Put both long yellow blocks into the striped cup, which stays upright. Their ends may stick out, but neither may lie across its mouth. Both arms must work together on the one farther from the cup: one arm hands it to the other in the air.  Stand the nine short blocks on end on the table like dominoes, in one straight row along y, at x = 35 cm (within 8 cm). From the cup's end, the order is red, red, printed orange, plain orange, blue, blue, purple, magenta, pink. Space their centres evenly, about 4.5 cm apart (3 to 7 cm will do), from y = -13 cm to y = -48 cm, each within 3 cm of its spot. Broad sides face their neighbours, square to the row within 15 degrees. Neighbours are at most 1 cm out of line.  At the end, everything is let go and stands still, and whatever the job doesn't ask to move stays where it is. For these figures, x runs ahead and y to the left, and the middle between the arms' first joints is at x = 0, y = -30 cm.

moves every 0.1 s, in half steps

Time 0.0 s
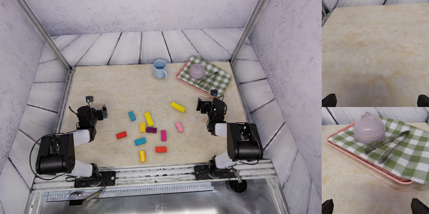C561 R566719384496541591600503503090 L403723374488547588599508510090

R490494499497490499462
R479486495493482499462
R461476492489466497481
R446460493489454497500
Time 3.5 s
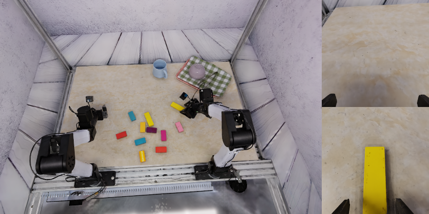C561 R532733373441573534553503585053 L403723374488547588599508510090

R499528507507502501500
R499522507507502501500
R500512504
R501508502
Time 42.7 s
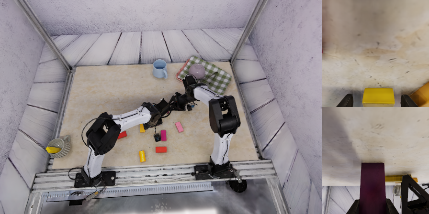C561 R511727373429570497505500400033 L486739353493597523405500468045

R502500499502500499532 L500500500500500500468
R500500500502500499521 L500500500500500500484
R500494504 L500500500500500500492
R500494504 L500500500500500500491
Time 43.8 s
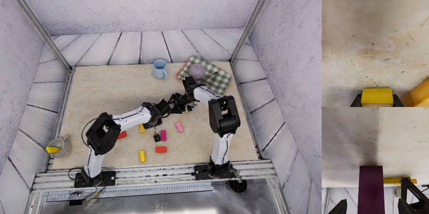C561 R511728373430571496505500400059 L485738353491597523405499468029

R499494503 L496424500492460493490
R511476503501496502500 L489416497489438488490
R522460502501490502500 L472424486484424488490
R529440498503476496500 L455430477480414488490
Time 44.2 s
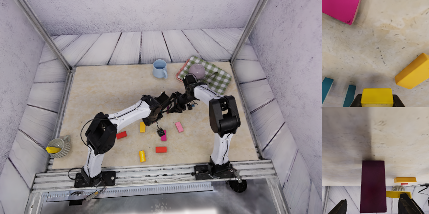C561 R511724374430571496508502400059 L484728353490598517416501445029

R533430486501464490500 L449430473481410486490
R526442461499448482500 L447426470483408482490
R518468433495434471500 L447418470488408477490
R511506407491426464500 L447412470493408474490
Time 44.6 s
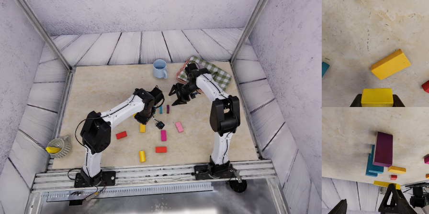C561 R513709375436577490530512405059 L475722351492600505446499416029

R502524392491422459500 L443416467492408473490
R497532386497420461500 L439428463493408474490
R497532394502420462500 L439438463493408474490
R497536406509422466500 L439442463496410472490
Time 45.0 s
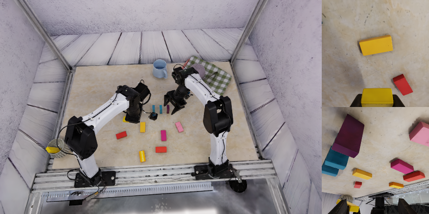C561 R509711360459587472566507425059 L464714347500600500487500401029

R496534413513422470500 L441440466501410472490
R495538416519422472500 L441440471505410472490
R497538415521422475500 L442442477509410470490
R498532426526426481500 L440448478511410471490
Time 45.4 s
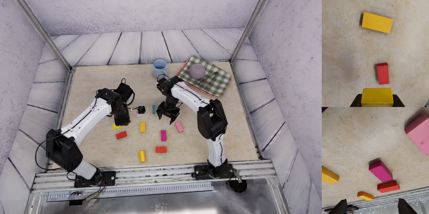C561 R504718345483593467590501457059 L452708341509599504530501405029

R495528441530430488500 L439450481514410472490
R498528458530438493500 L439452483518412474490
R497532470527444495500 L438452486519412476490
R499532482523454496500 L436456487522412477490
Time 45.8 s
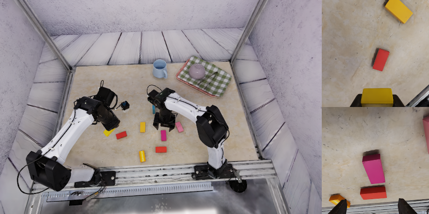C561 R502722336495597475599502488059 L440703336514598515568501426029

R500530488520460496500 L433458486522412479490
R503524496517470498500 L431460486524412482490
R503516501513476500500 L425462488526412486490
R505508502509486500500 L422464490528410489490
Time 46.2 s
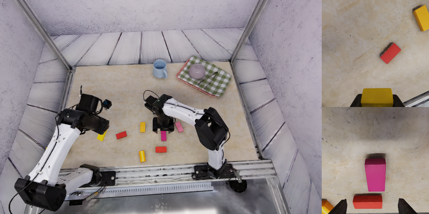C561 R501726334498598482600502502059 L429699332512595529592500461029

R506504503506490499500 L417466491527410492490
R507502501504494498500 L416466492529410495490
R508502498501494497500 L413466491529410498490
R509500495 L411470487530410502490
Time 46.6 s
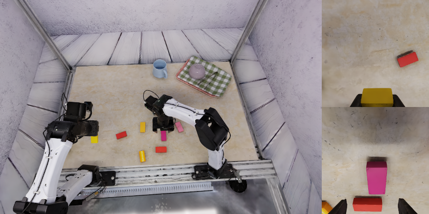C561 R501726335498599483600503504059 L416696328498591540600501503029

R509500495 L408470486530408504490
R509500495 L407472485531408506490
R507500496 L405470484530408509490
R506500494 L404472482530408513490
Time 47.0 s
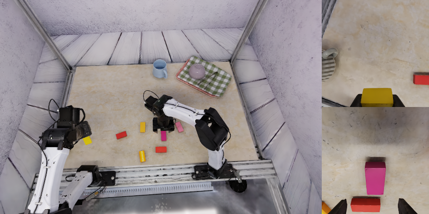C561 R501726335499599484600502506059 L404695324478587543590502543029

R504500495 L402472479529406516490
R504500495 L401474477528406519490
L400472475528406521490
L401474474525406525490
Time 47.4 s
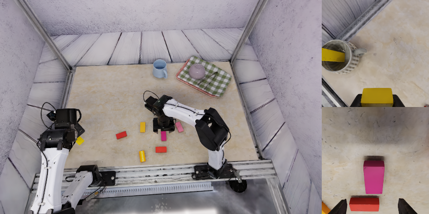C561 R502726334500599483600501506059 L391693321454581536564502577029

L402474471523406526490
L404478470520406528490
L407478467519406531490
L411474467518408533490
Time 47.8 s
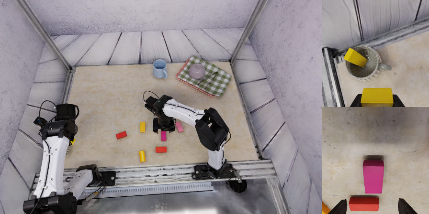C561 R502726334500599483600501506059 L379695317436576512525506597029

L414470467516408534490
L419466469516412537490
L425464468514414538490
L437468468511424537490
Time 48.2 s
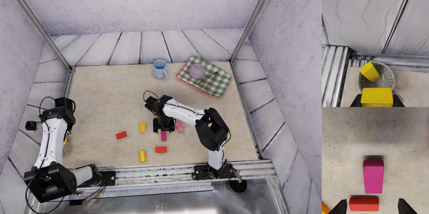C561 R502726334500599483600501506059 L370696314429569485487507599029

L446472468508430535490
L459474470506442531490
L465474474504450528490
L474472478504464523490
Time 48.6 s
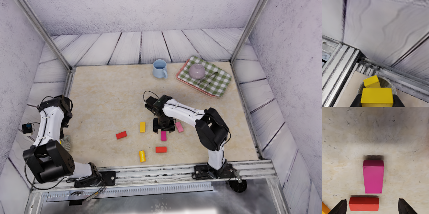C561 R502726334500599483600501506059 L363698312432562462454505589029

L480470479502472520490
L486468483501482518490
L490468485499490514490
L491470487498494513490
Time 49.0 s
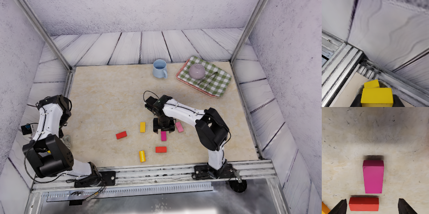C561 R502726334500599483600501506059 L362698311433561456446502584029

L491470487498498513490
L490470490497498511490
L492476490499498510490
L494482494499500507490
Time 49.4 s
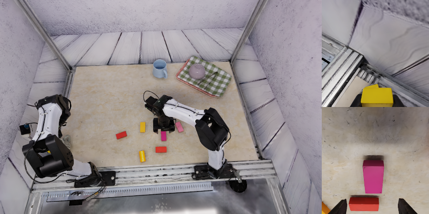C561 R502726334500599483600501506059 L361695310432557455445501584029

L497490495
L500494496
hold
hold
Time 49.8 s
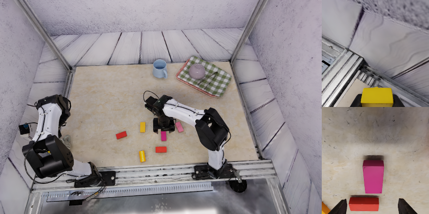C561 R502726334500599483600501506059 L361694310431556455446500584029

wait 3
L501504502
L501504502
L501504502
L500504500
hold
R500514504500500500492 L503520501
